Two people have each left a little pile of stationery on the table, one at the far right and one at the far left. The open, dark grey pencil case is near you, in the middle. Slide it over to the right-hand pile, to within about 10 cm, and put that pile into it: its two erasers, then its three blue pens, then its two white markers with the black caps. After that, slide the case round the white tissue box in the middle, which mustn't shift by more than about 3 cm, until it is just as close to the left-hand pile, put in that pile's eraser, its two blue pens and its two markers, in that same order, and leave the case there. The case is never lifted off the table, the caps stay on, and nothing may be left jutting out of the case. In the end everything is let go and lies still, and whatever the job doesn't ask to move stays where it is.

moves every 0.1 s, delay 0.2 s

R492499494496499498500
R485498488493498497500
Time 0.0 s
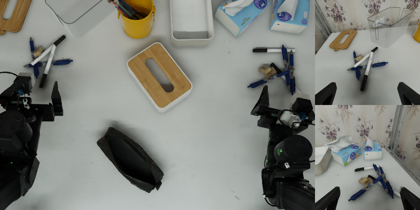C577 R583682301522516596597500478089 L423688307495537593599514500089

R475495479488496495500
R471499472484495493500
R477509473481497492500
R478517473477497490500
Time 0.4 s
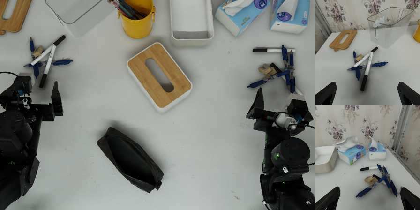C577 R575676297516518597599497484089 L423688307495537593599514500089

R477519473475497489500
R479512475479497491500
R479508472480497491500
R480509470480497491500
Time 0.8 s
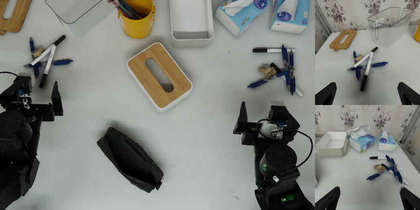C577 R564678290509534593599488495089 L423688307495537593599514500089

R481507472482497492500
R481504472483497493500
R480503470483496493500
R481501473485496494500
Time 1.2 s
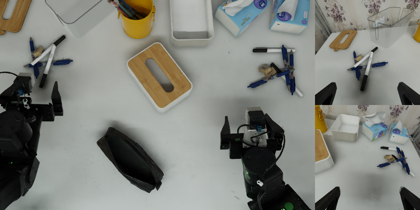C577 R555680282504550586598481506089 L423688307495537593599514500089

R481502472486495494500
R480504471485494493500
R481503473487494494500
R479501474487494495500
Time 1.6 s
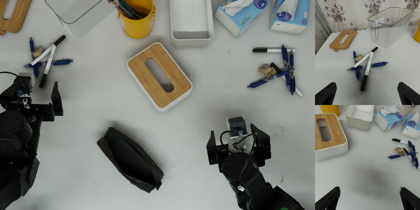C577 R544680274498563578595478520089 L423688307495537593599514500089

R477502473487493496500
R477501474488492497500
R475502473487491498500
R473503471487489498500
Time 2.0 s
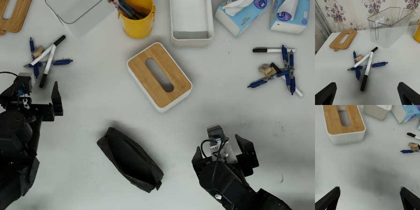C577 R535681267493572569591476533089 L423688307495537593599514500089

R473502473488490499500
R472503472487488500500
R470503471487488500500
R472502473488488500500
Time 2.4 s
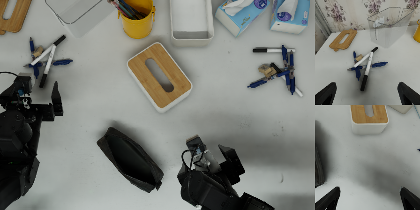C577 R526683260487580559586480547089 L423688307495537593599514500089

R469503471488487501500
R471503472489487502500
R471503473489488502500
R479500481492491502500
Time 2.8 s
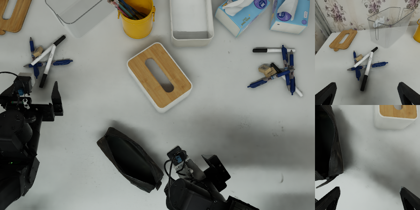C577 R517686252480586547579486560089 L423688307495537593599514500089

R481498485494492502500
R482498486495493502500
R481498486496492502500
R482497488496493503500
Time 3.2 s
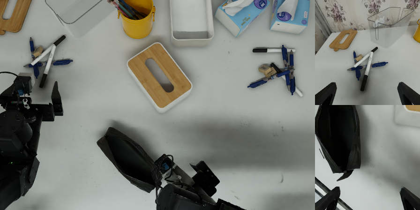C577 R512688247476589538574491567089 L423688307495537593599514500089

R484496491497494503500
R485494493498495503500
R485495493498495503500
R486495492498494503500
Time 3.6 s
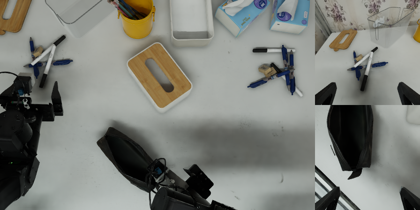C577 R509689244473590534571495571089 L423688307495537593599514500089

R486495492498494503500
R487495493499495502500
R489494495499496502500
R491493497500497502500
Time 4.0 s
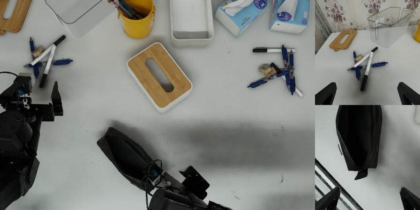C577 R507690243471591531568497573089 L423688307495537593599514500089

R493493498
R493493499
R493493499
R494494499
R496497499
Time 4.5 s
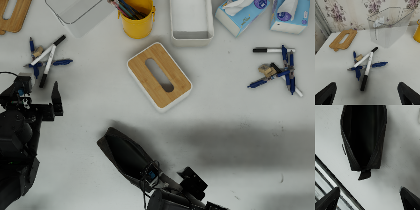C577 R505689242470591530567498574089 L423688307495537593599514500089

hold
hold
hold
hold
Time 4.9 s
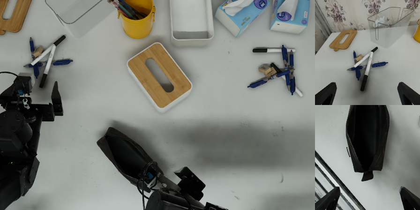C577 R504688242469590530566498575089 L423688307495537593599514500089

hold
R498508501
R495517502
R492528504500499500500
R492537506
R493539507
R491534509
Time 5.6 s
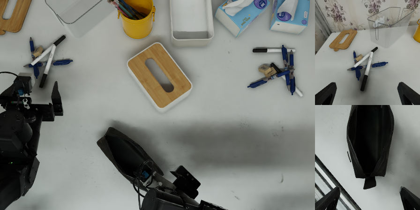C577 R501694243469590530565498576089 L423688307495537593599514500089

R493524509
R496519509
R501512506
R504510504
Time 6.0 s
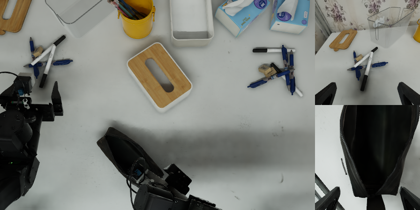C577 R497702245468590529564498576089 L423688307495537593599514500089

R507508502
R509509502
R510510502499501497500
R510510501499501497500
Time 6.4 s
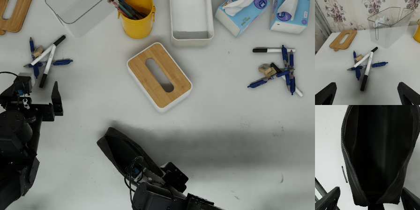C577 R496702245466589530564499577089 L423688307495537593599514500089

R509508501499501497466
R505505500499501498466
R502502500500501499482
R502502500
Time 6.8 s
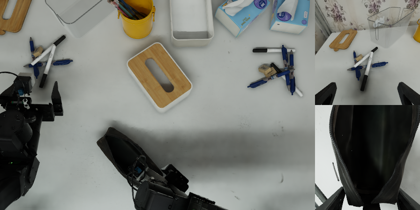C577 R498704246468590529565498576059 L423688307495537593599514500089

R502502500
R502502500
R508504499500503499506
R513507497500506499500
R525507494500511499500
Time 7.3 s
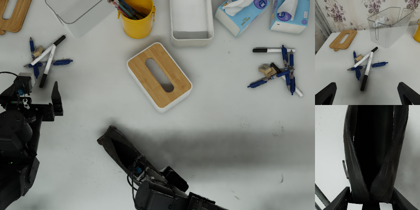C577 R498704246468590529565499576059 L423688307495537593599514500089

R536504491500516498500
R547503490500520497500
R553503489500524496500
R544504493500519495500
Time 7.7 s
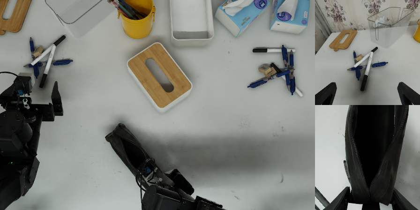C577 R504705244468589533574502568059 L423688307495537593599514500089

R546504496500521495500
R550504498499523495500
R543503499500519495500
R547503502500520494500
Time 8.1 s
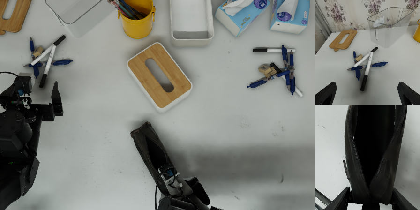C577 R515705242474589538586503552059 L423688307495537593599514500089

R549504507500522494500
R553504516500526494500
R555503524500527493500
R542503519500520493500
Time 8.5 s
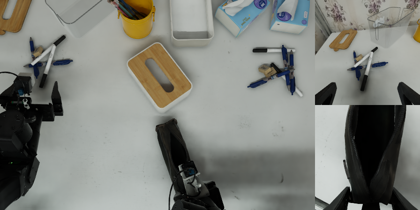C577 R526705243482589541594504533059 L423688307495537593599514500089

R534502522500516494500
R530502527500515495500
R530502533500515495500
R522502535499512495500
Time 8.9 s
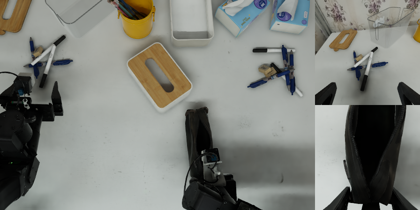C577 R536705251493589544599503510059 L423688307495537593599514500089

R516501536499509495500
R512500537498507496500
R509500538498506497500
R508502537497505497500
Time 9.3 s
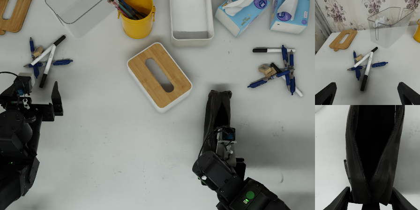C577 R542705265502589546600502493059 L423688307495537593599514500089

R505502536497505497500
R504502536497505497500
R503502534497505498500
R504503530496504498500
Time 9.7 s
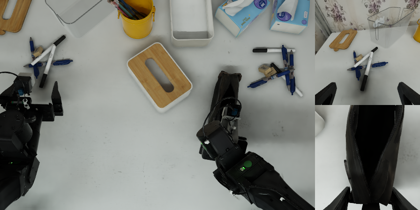C577 R545705279508589545598500483059 L423688307495537593599514500089

R503503520496503498500
R502503515496502498500
R502503512496501498500
R503503512496502498500
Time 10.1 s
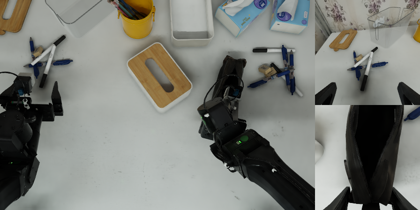C577 R545705288511589545597500477059 L423688307495537593599514500089

R503503510496501498500
R503503506496501498500
R503503503496500498500
R503503503496501498500
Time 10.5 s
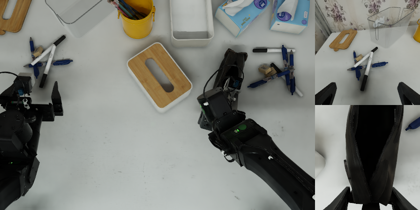C577 R545705294512589545597500474059 L423688307495537593599514500089

R503503503496501498500
R503503504496501498500
R503503503496501498500
R503504500496500498500
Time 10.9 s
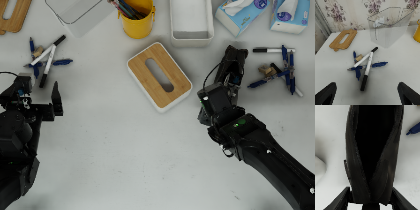C577 R546705296512589544596500473059 L423688307495537593599514500089

R503503498496500498500
R503504496496500498525
R503504496496500498525
R503502496496500499514
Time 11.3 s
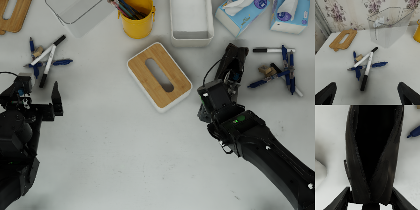C577 R546705297513589544596500472068 L423688307495537593599514500089

R501497499
R499495502
R497494503
R497494504
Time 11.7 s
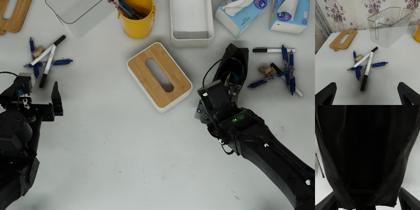C577 R547707295515591539596497472082 L423688307495537593599514500089

R498496503
R499497502
R499498501
R499498501
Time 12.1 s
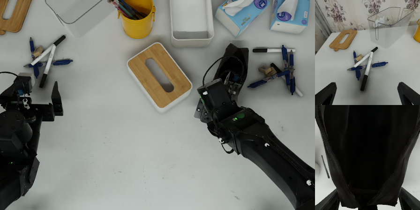C577 R546706296514591540596498472082 L423688307495537593599514500089

R499498501
R500498501
R500498501
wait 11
R499488498
R499477496
R501456494500498499500
R503443493498496499500
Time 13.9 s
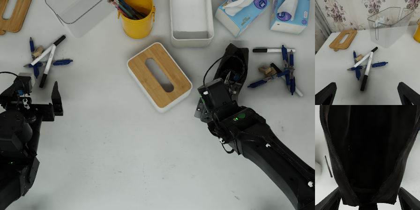C577 R547703296513590541596498472082 L423688307495537593599514500089

R515457500494489496500
R527478507489482494500
R537503511485477492460
R535513514483473492460
